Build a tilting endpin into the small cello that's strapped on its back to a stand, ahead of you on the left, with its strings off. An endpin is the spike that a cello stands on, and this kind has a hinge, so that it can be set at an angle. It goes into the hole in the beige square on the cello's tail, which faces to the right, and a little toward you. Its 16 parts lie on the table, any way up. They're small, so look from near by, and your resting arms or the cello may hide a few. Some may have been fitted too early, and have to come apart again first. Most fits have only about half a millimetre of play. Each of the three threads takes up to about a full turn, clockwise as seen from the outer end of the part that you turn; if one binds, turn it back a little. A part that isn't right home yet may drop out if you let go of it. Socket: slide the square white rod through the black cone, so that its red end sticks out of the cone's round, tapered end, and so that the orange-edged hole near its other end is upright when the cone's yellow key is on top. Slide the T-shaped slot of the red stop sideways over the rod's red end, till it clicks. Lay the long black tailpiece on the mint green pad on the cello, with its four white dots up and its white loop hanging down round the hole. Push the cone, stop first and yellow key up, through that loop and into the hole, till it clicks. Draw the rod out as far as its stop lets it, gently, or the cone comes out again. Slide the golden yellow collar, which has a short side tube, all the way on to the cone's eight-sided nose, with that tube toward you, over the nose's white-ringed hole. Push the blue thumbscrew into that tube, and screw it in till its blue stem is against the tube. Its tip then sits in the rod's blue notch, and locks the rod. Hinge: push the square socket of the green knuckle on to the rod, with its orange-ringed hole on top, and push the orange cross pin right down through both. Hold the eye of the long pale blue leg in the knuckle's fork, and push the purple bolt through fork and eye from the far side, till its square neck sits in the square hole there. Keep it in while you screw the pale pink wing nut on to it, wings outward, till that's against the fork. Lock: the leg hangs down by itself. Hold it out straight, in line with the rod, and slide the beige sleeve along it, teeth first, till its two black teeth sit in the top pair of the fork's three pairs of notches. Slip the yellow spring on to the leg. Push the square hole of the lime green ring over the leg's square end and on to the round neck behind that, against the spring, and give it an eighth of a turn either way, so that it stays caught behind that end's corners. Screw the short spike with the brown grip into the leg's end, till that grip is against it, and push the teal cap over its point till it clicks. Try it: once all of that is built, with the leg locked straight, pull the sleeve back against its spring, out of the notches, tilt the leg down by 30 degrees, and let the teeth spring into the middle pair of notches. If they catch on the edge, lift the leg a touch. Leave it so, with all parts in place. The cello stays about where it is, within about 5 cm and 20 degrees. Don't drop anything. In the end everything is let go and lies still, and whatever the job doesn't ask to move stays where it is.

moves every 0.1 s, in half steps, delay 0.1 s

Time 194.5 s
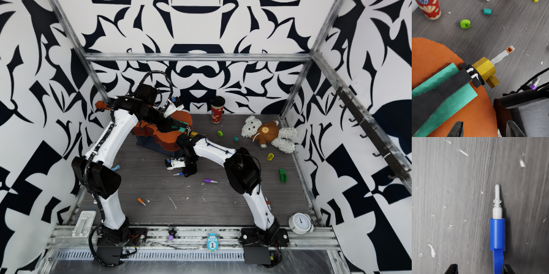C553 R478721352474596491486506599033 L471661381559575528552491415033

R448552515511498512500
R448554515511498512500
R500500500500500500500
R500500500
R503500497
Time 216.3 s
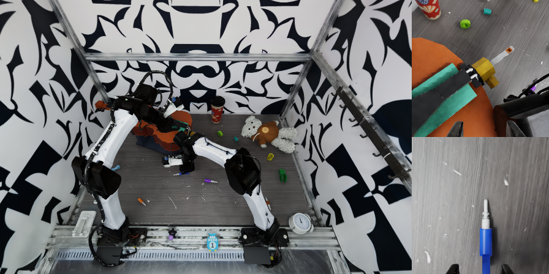C553 R473717354469595495485501599031 L471661381559575528552491415033

R497506503
R497506503
R499506501
R499506501
R500506500
R501504501
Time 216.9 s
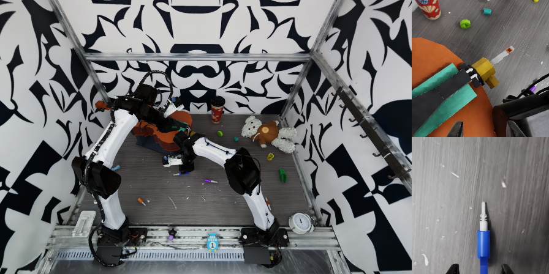C553 R473717355468595495485500599031 L471661381559575528552491415033

R503504500
R503504500
R503504500
R503504500
R503504500
R503504500
R503504500
R503504500
R501504499
R501504499
R499522499
R494536500
R496540499
R500548494496500496500
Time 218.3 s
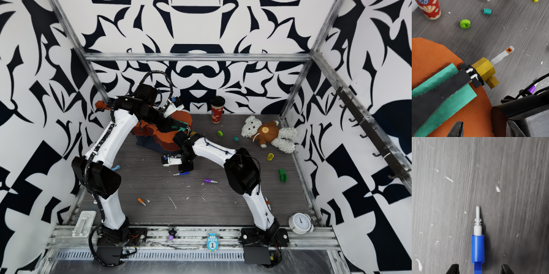C553 R471718356466594498485497599031 L471661381559575528552491415033

R504556490493500493500
R506560484490500491500
R510566480488500489500
R513572477488500486500
R516576474486500485500
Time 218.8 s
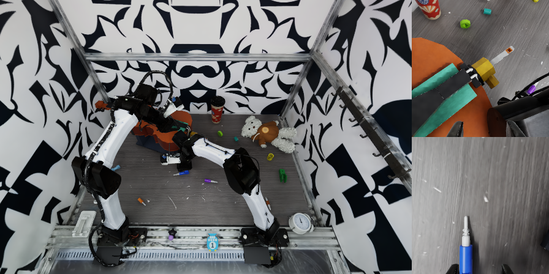C553 R468718358462593501485493599031 L471661381559575528552491415033

R517582472485500484500
R520586469484500482500
R522586466482500481500
R526586465481500480500
R529586462481500480500
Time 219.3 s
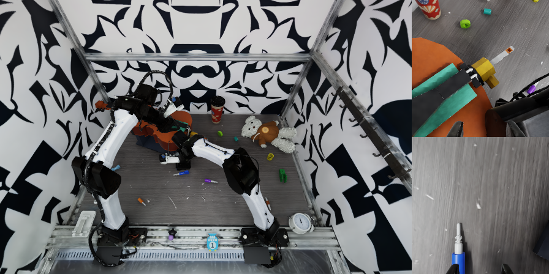C553 R467718360460591503486490599031 L471661381559575528552491415033

R529586462479500478500
R531586460479500478500
R532586459479500478500
R531584460479500478470
R529576462481498480470
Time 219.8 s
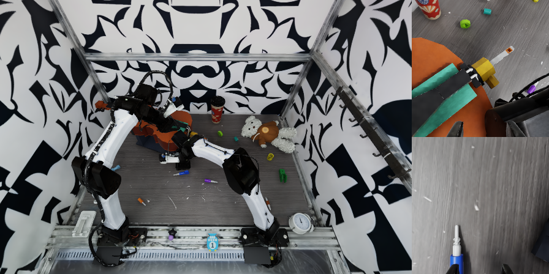C553 R466718360459591504486490599022 L471661381559575528552491415033

R529574462482498478488
R535568459482498478500
R535574459480498477500
R532562462482498481500
R532560462482498481500
R532560462483498480500
R532560462483498480500
R532560462483498480500
R532560462483498480500
R532560462483498480500
R532560462482498481500
R532560462483498480500
R519528479491500489533
R507496498499502499533
R507502498497502497522
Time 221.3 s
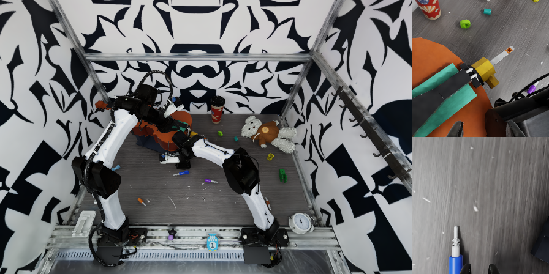C553 R466718360458591504487489599022 L471661381559575528552491415033

R510512495496500496500
R517492493494500495500
R521470495494500495500
R527450494496500496500
R530430497
R526432502
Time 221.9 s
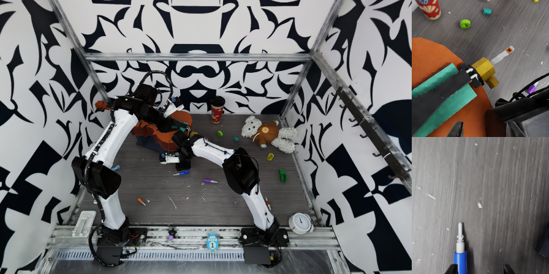C553 R467718359461592502486492599033 L471661381559575528552491415033

R519432503
R510434509506500505500
R508434512507500507500
R505434515509500508500
R504434517510500509500
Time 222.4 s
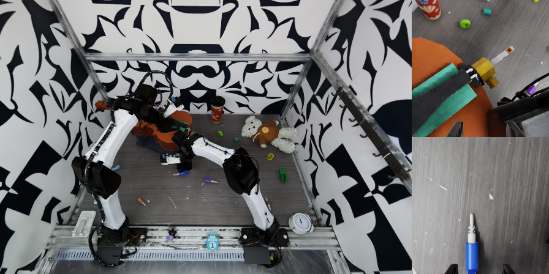C553 R470717357465594498486497599033 L471661381559575528552491415033

R501436520512500511500
R496438523512500514500
R491440525512502514500
R484442523514502515500
R475446518515500516500
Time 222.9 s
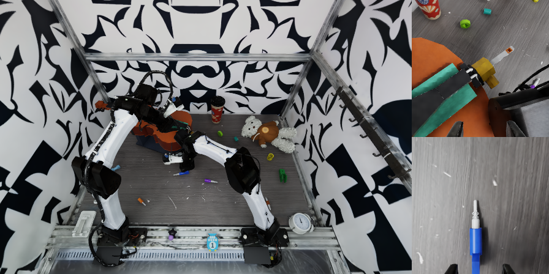C553 R473716357467594496487500599033 L471661381559575528552491415033

R474458511512498514500
R478474510509498511500
R482492505506498505500
R490506499
R490506499
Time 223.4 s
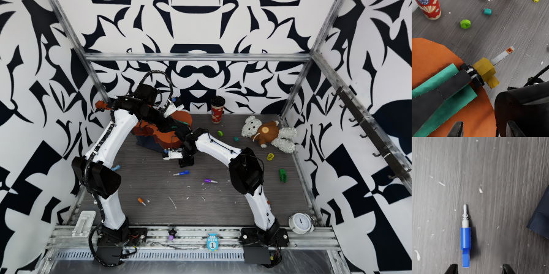C553 R472709359462592501488494599033 L471661381559575529552491415033

R493506499
R496506499
R499508501
R501508501
R501508501
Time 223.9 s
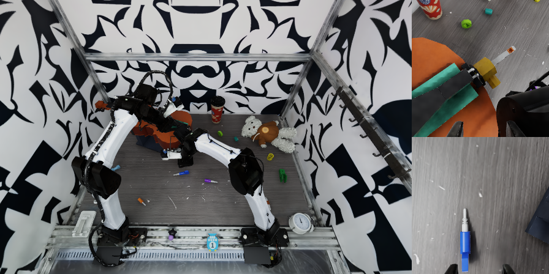C553 R470709359461592501487493599033 L471661382559575529552492415033

R501508501
R501508501
R501508501
R501508501
R509518490495500493500
R516526479491498489500
R523532472489496485500
R521530473489498485500
R521536476489498485500
R523540480489500485500
R523546480489500485500
R522550482489500485500
